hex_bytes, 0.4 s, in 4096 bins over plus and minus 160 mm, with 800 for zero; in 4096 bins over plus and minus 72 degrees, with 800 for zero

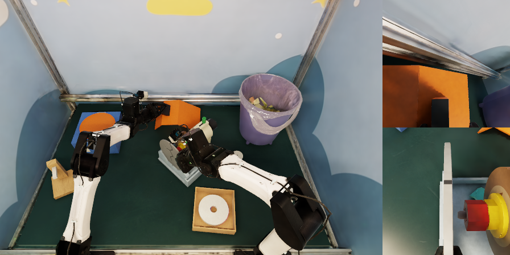R -32 728 465, -50 70 50, 71 0 71, 5. L -128 771 772, 68 23 69, 53 -81 -25, 33. Camera 882, 1 76 64, 100 -2 0

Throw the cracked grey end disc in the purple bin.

94B7DE6BA7FD80480EFFF7C08155FC8067F183BA19
